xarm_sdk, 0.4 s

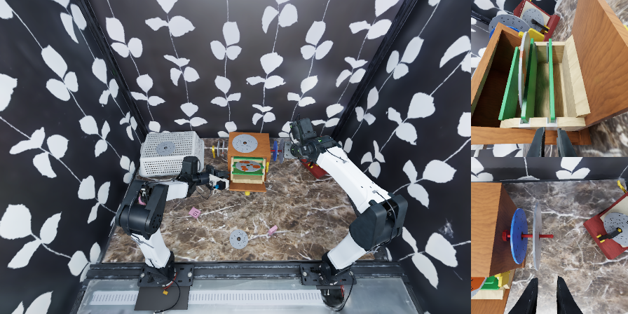R 418 -195 251, 64 -3 -77, -5 -100 0, 21. L 380 87 126, 38 -86 -33, -58 5 -81, 13. Camera -122 56 856, 64 -1 -77, -1 -100 1
right.set_servo_cartesian([418.2, -194.8, 250.7, -180.0, -40.1, -2.7])
right.set_gripper_position(191)
left.set_servo_cartesian([380.4, 87.2, 126.5, -112.0, -29.1, -145.1])
left.set_gripper_position(120)

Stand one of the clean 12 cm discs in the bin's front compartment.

right.set_servo_cartesian([425.4, -187.5, 246.7, -179.6, -40.3, -3.4])
right.set_gripper_position(178)
left.set_gripper_position(113)
